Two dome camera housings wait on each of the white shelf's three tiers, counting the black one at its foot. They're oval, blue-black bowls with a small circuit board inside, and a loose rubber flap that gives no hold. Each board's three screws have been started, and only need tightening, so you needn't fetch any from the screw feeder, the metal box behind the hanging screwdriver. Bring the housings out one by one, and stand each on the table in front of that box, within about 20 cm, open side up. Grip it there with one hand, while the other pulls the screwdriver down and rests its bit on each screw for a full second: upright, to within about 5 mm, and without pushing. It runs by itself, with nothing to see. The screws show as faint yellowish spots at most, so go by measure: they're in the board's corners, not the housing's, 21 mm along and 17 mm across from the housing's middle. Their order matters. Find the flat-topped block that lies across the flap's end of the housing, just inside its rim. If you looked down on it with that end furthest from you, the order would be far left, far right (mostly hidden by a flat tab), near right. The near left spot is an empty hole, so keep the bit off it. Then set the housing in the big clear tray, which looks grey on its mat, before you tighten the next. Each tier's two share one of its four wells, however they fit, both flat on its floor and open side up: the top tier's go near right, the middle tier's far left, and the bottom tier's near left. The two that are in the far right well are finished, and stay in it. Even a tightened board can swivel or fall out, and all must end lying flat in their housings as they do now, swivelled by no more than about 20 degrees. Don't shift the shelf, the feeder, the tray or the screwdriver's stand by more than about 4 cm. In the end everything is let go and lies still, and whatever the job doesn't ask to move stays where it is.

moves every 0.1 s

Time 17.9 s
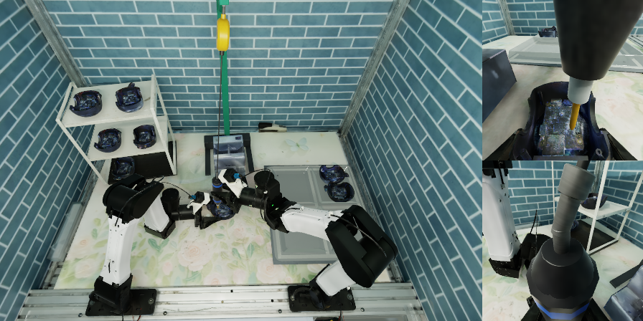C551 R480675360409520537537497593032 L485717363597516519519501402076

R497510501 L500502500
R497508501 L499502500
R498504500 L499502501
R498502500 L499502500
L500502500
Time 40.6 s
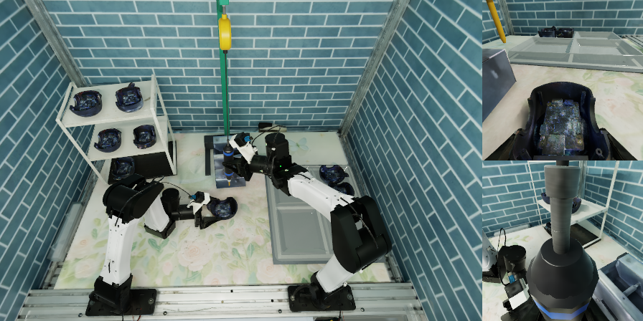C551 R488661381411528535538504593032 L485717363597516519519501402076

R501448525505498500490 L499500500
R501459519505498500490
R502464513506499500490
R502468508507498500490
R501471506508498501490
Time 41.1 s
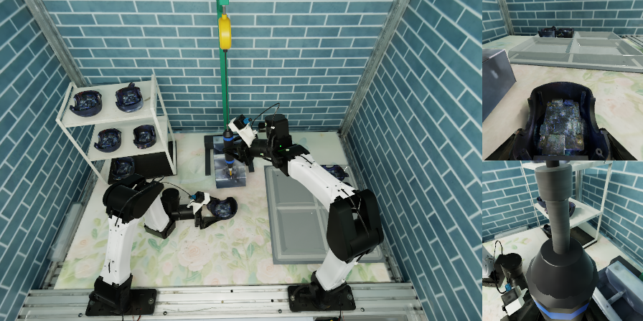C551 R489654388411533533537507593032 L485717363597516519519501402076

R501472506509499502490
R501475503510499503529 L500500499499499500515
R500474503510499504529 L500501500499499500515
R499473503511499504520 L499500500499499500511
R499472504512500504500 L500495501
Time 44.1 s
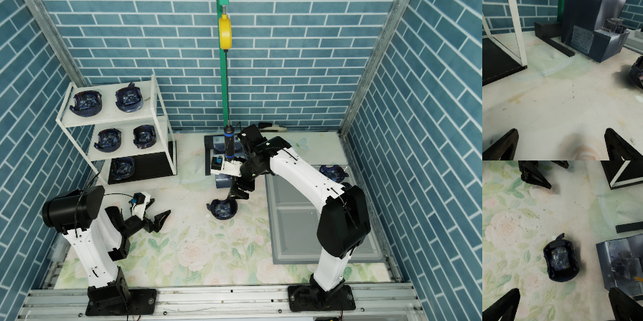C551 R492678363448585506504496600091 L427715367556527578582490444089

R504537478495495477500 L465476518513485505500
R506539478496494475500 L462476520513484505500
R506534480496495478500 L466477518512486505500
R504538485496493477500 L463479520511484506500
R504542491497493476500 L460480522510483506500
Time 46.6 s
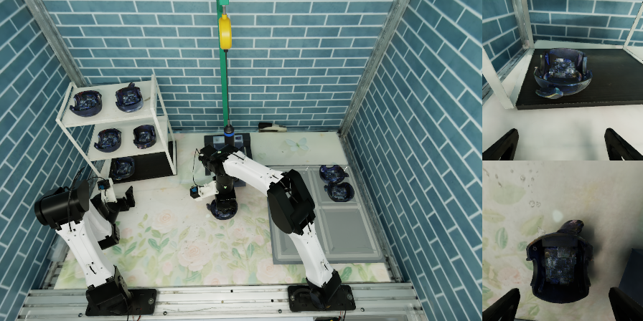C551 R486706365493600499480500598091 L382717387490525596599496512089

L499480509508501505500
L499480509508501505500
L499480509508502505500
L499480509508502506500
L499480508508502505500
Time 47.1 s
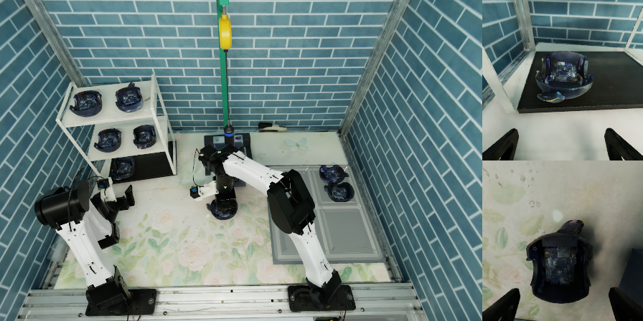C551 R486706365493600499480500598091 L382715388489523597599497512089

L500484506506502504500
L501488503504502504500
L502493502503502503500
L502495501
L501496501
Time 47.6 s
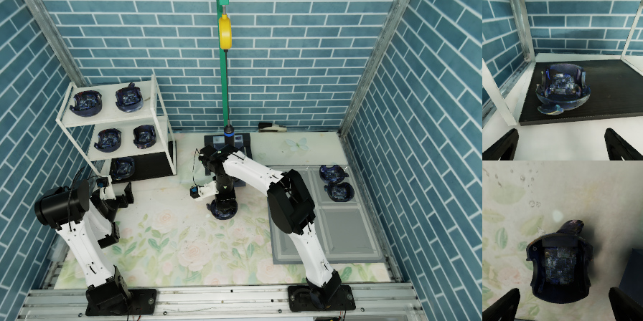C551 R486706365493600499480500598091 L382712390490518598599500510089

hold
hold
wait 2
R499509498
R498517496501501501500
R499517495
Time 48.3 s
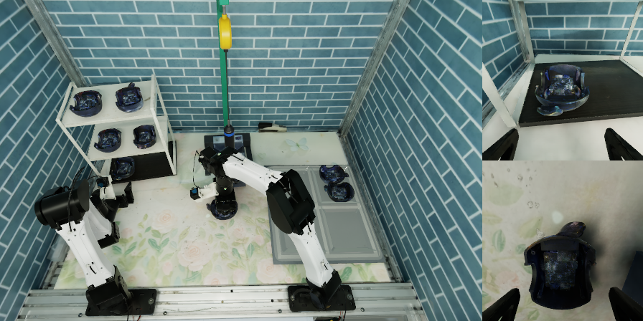C551 R486710364494600498481501598091 L382712390490518598600500510089

R499517496
R497512501
R498513501
R499513501
R499512501
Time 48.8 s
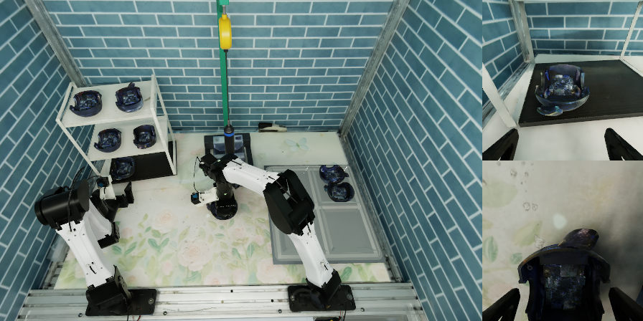C551 R486715364493600499481499598091 L382712390490518598600500510089

R500512500
R500511499
R501511499
R501511499
R501511499
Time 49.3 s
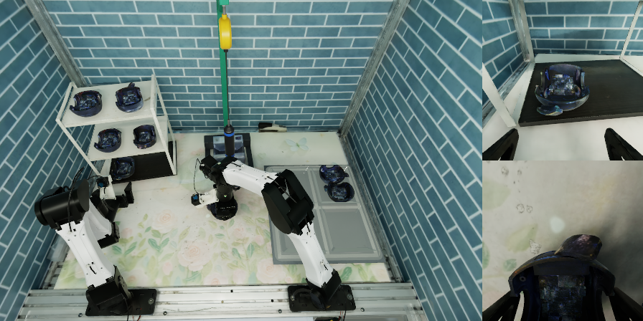C551 R486718364492600500481499598091 L382712390490518598600500510089

R502509498
R502506498
R502504498
R502503498
R502503498
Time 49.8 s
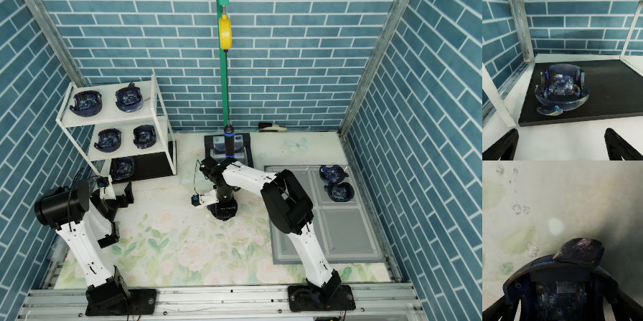C551 R486719364492600500481499598091 L382712390490518598600500510089

R502503498
R501502499499500499490
R501501499500500500490
R500500500500500500495
hold
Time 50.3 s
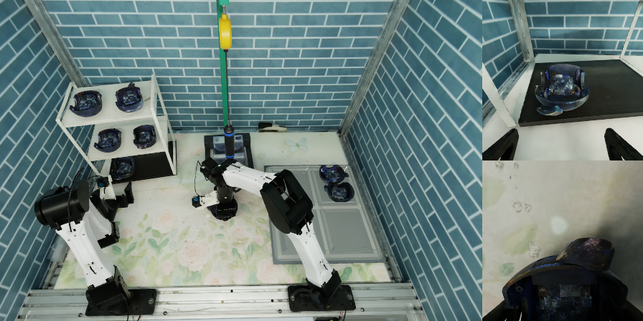C551 R486720363493600499481499598082 L382712390490518598600500510089

hold
hold
R500498500500500500482
R500498500500500500482
R500498500500500500488
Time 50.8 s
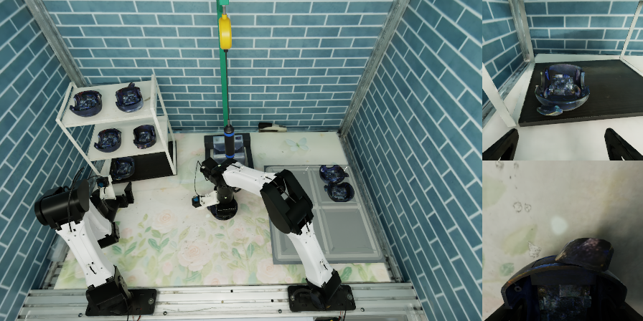C551 R486720363493600499481499598076 L382712390490518598600500510089

R500498500500500500489
R500498500500500500489
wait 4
R500487500
R501475501
R514464500500505501490
R529458498501509501490
R542461495501513501490
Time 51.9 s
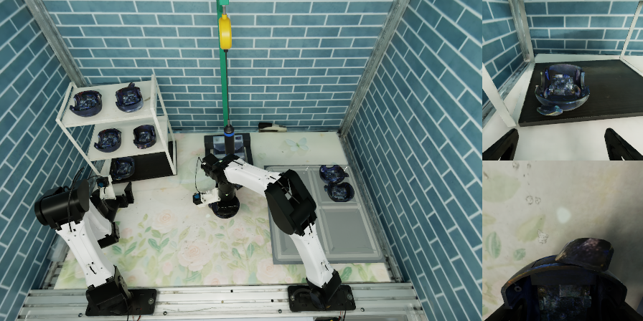C551 R490713362494600498485501599076 L382712390490518598600500510089

R549467496501515501490
R550476497501515501490
R535487498501511501490
R534491497501511501490
R536491498502512501490
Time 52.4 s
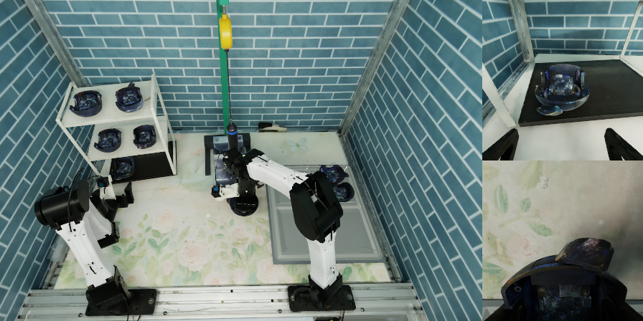C551 R506707360495600498501502600076 L382712390490518598600500510089

R543490497503514502490
R532489502504511502490
R531491503505511503490
R533494502504512502490
R542497497503514502490
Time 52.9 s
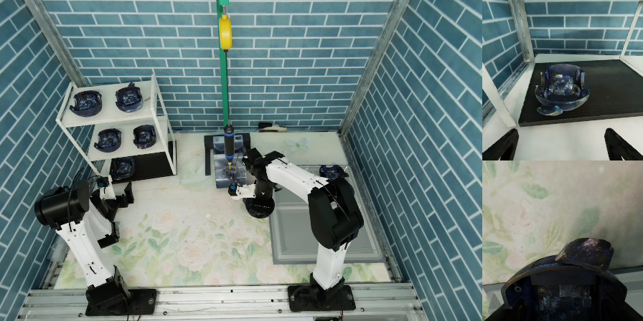C551 R521705358495600499517502599076 L382712390490518598600500510089

R533495501504511502490
R532494502504511502490
R534495502504511502490
R541497498504513501490
R533496499504510501490
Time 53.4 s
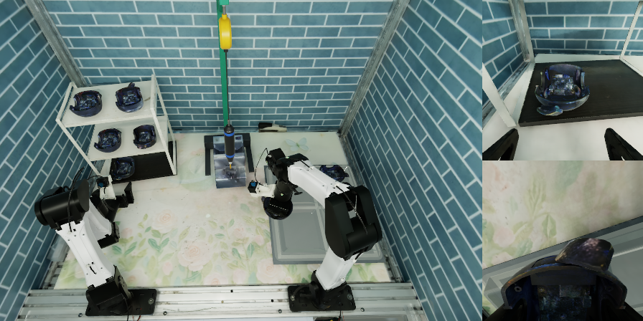C551 R536705357495600500534502594076 L382712390490518598600500510089

R531496499504509501490
R534497500504510501490
R542499497503512501490
R533498499503509501490
R527499499504506501490
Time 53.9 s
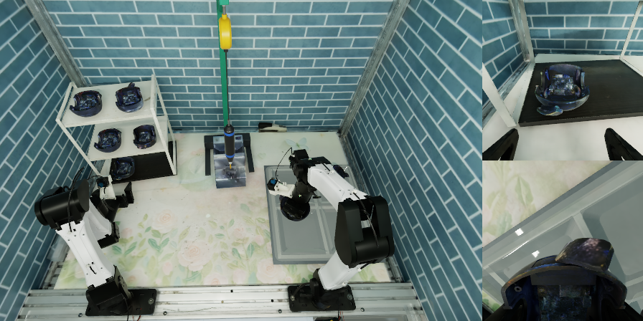C551 R550704357495600501548501588076 L382712390490518598599500510089

R524501499504505501490
R525503497503505501490
R523502499504505501490
R517501501504503501490
R513500501504502501490
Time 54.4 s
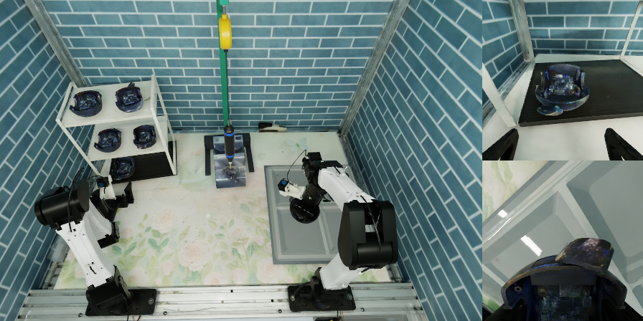C551 R558706355495600501555502583076 L382712390490518598599500510089

R511500502504502501490
R510501501504502501490
R509501500504501501490
R509501500504501501490
R510500501504501501490
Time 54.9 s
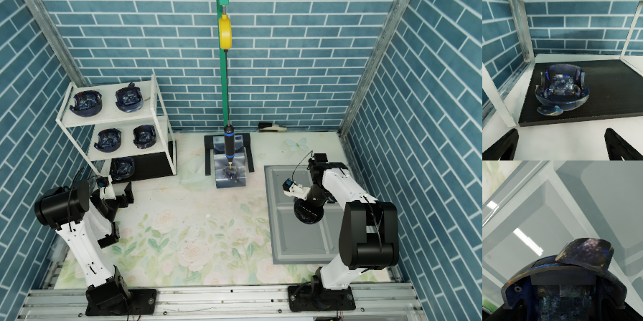C551 R562707355495600502558501581076 L382712390490518598599500510089

R507499501504501501490
R504499501504500501490
R501499501503499501490
R501499501503499501490
R501498501503499501490
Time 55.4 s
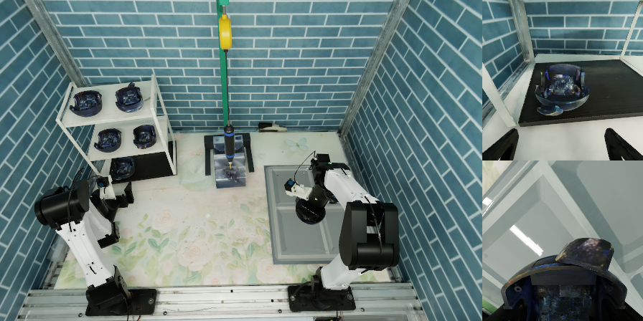C551 R563707355495600502559501581076 L382712390490518598599500510089

R501498501503500501490
R501498501503500501490
hold
hold
hold
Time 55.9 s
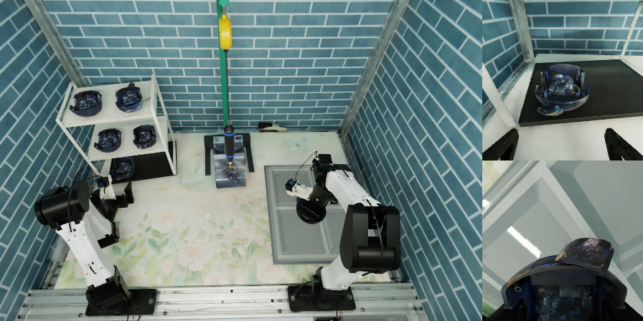C551 R563706355495600505559499581076 L382712390490518598599500510089

hold
hold
hold
R501507498 L499502510
R501514497 L498503520
R501519498 L497505528
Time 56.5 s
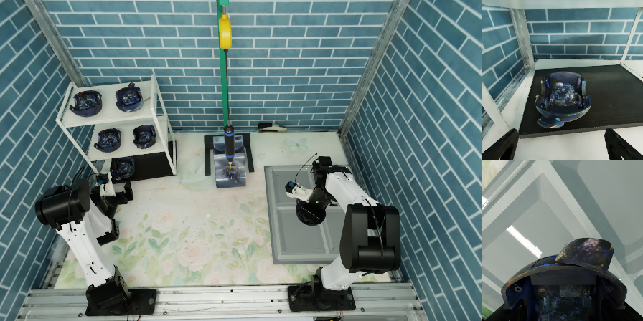C551 R563708355494600505559500581076 L381710392490515598600501510089

R501519501 L498512527
R501513504 L499520516495500497500
R500514504 L500524512494500496500
R500514504 L501523511494500497500
R500516502 L501520513494500497500
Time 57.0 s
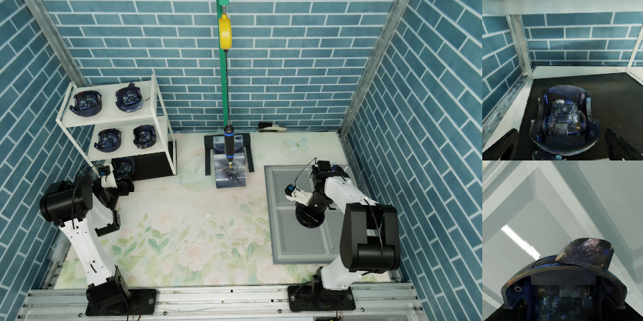C551 R564713354494600507559498581076 L380709402491513599600502509089

R500515501 L501518511495500497500
R500513501 L501519509495500497500
R500512501 L501520507495500497500
R500512501 L501520507495500497500
R500512499 L501518507495500497500
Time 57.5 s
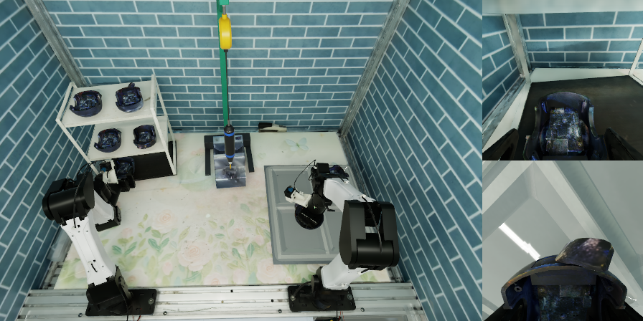C551 R564716355494600506559498581076 L380709406491513599600502509089

R500512499 L501518507495500498500
R500509499 L502519504495500498500
R500508499 L502519502495500498500
R500506499 L502519500495500497500
R500506498 L502519500495500497500
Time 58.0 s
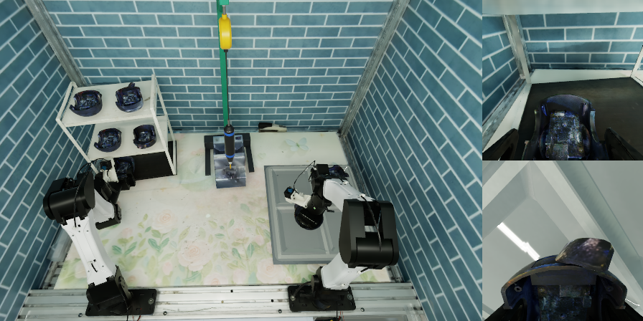C551 R564717355494600507559498581076 L379709408490513599600502509089

R500506498 L503519500495501497500
R500506498 L502519500495500497500
R500505498 L503517500495500498493
R500504499 L502511499497500499493
R500503499 L500502499499500500495
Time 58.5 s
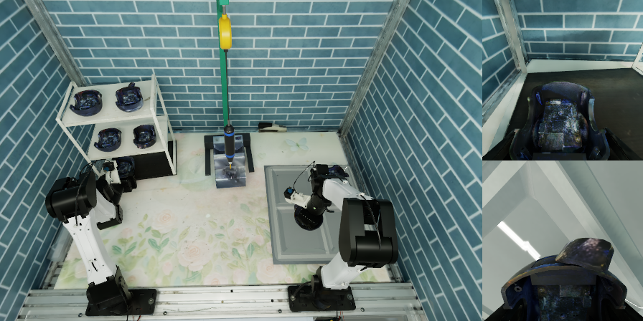C551 R564718355494600506559499581076 L380714408491518598600500509083

R500503499 L499498500
R500503499 L499498500
R500503499 L499497500
R500503499499500500514 L499497500501500500482
R500503499499500500509 L499497500501500500482
R500503499499500500505 L499497500501500500489
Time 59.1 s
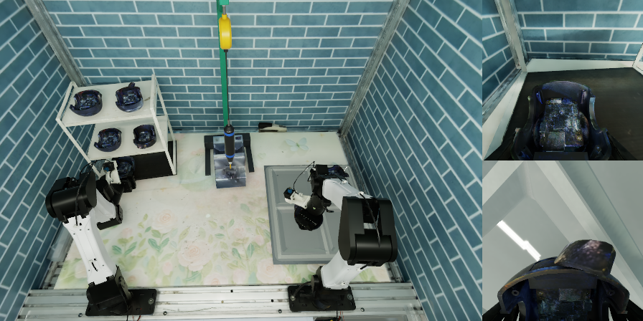C551 R564719355494600505559499581085 L380714408491518598600500509076

L500497500501500500489
L500497500501500500489
L500497500
L500497500
L500497500
L500498500
L500498500
L500498500
L500498500
L500498500
L500498500
L500498500
L500498500
hold
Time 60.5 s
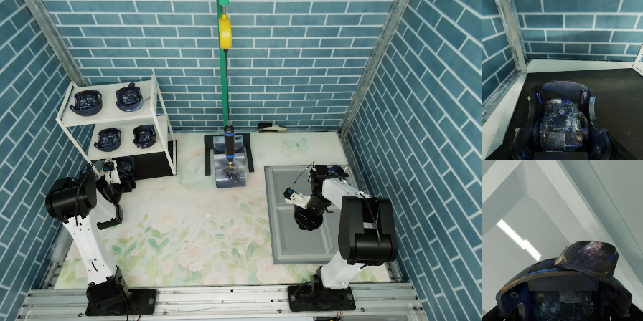C551 R564719355494600505559499581084 L380714408491518598600499509076

hold
hold
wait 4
R500491501 L500495498
R500481503 L500491496
R500471502 L501485489
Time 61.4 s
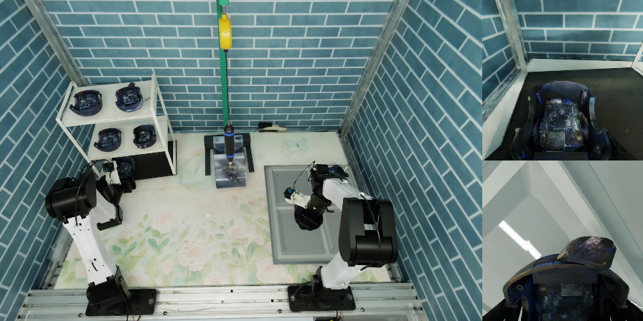C551 R564717355494600505559499581084 L381713407491518598600499509076

R500464504 L501481483
R498458501501499501500 L501484474
R496455497500499502500 L501490468
R495459495499499503500 L501494470
R486463498501498508500 L503492468
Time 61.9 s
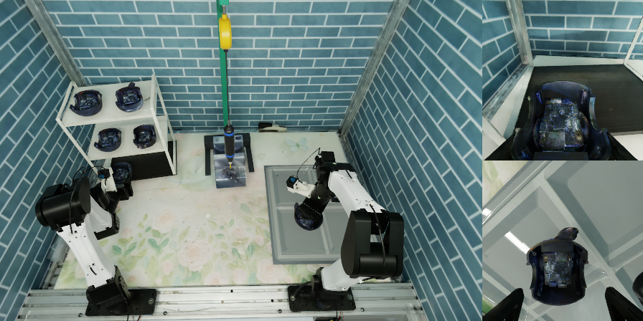C551 R563701357493599510558496581084 L382710395490521597599498511076

R478467501504497513500 L505489466502503502490
R478474502504496513500 L505488471503503502490
R476472505507496514500 L515488475504508503490
R474471508509496515500 L526490478504512503490
R475472509509496515500 L531492478503514503490
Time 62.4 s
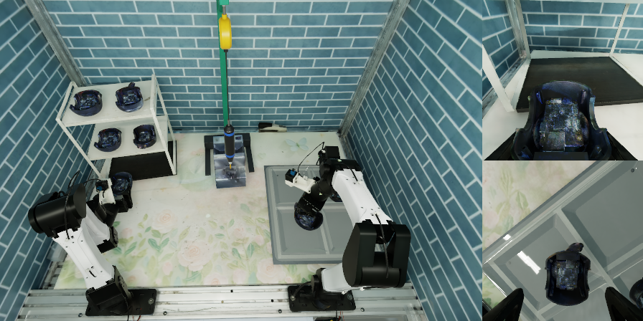C551 R556692357478596517556499583084 L387710382495521598600497506076

R473470511510496516500 L537491484503517503490
R472469512510495517500 L541490489503520503490
R473470512510495516500 L543491492503520503490
R472468513510495517500 L548494491502522502490
R470467514511495517500 L550497489501522502490
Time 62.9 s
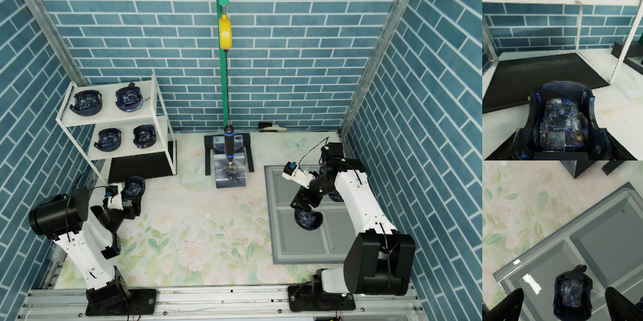C551 R548684359460589524553501585084 L401709377515521597599497485076

R470467515512495517500 L547497489501521502490
R468466517512495518500 L547497488502521502490
R466464519512496518500 L547497488502522502490
R467464520512496518500 L546498488502521502490
R465463522512496519500 L547497489502521501490
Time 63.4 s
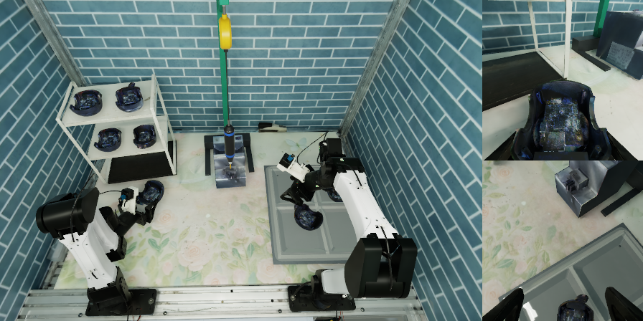C551 R538676363443577530548501588084 L418709373538521590592497461076

R463461524512496519500 L548497488502521501490
R463462524512496518500 L545497489502520501490
R461461526512496519486 L544498489502520501490
R460463528511496519486 L544499490502520501490
R461464529510496519493 L543500491501520501490
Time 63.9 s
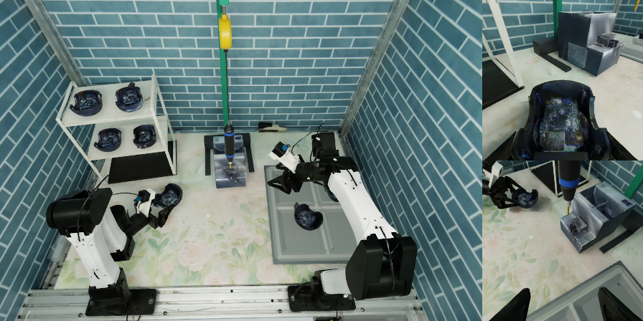C551 R527667368430562535544500590070 L434708369557520580582498442076

R460464530509496519500 L544501494501520501490
R459464531510496520500 L543503495500520500490
R459463530510495519500 L543505494499520500490
R458463530510496519500 L544508493498520500490
R457464530509496518500 L545512492496521501490
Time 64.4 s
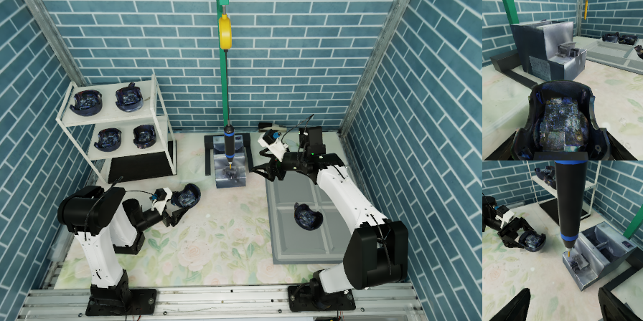C551 R512658377417543535540502592070 L453706368576516563563502423076

R460466528509497516500 L542513492495520501490
R462469526508497513500 L542513493495520501490
R465473524507498510500 L543514492495520501490
R468477522506499508500 L541515491495520501490
R470483520505500506500 L541514491495520501490
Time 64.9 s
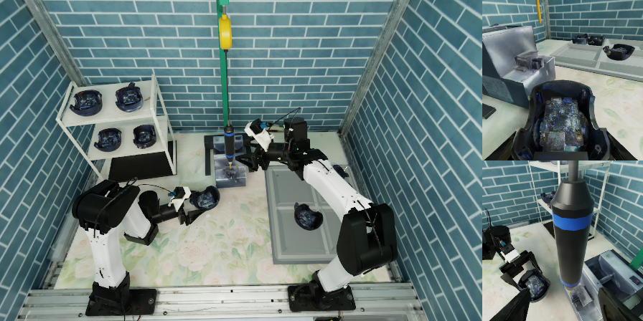C551 R500653383411532533535502594070 L470706367589515543543503410076

R473487519504501504500 L539514491495519501490
R476489519504502503500 L536514491495518502490
R482489517504503502500 L526514491494514502490
R484490516504503502500 L518519492494511502490
R484490516504503502500 L514523493494509502490
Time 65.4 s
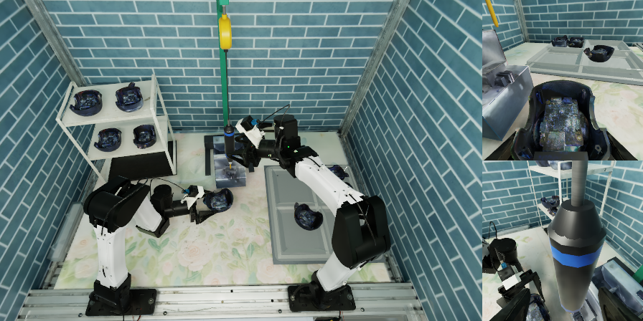C551 R493652385411530533535502594070 L481708366595515528528502404076

R483491516504502502500 L513525493495509502490
R485492514503502502500 L510519493496507502490
R489492513503502502486 L506516494497506501490
R492492511503502502486 L504516495497504501490
R493491511504502502492 L503518496498504501490
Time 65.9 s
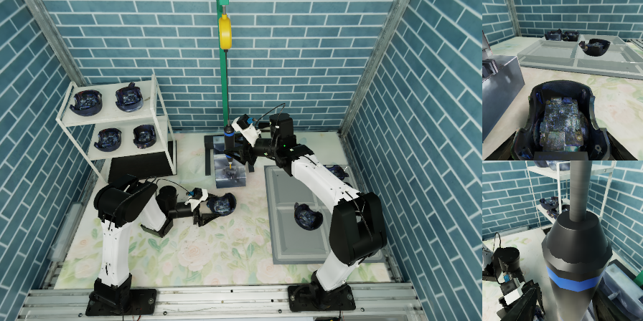C551 R491652386411530533535502594056 L483713365596517523524499403076

R493492511504502502500 L503515496499503501490
R493492510504502502500 L503512497500503500490
R494493508503501502500 L503511497500503500490
R497495505 L503510498500503500490
R499497503 L503508497499503500490
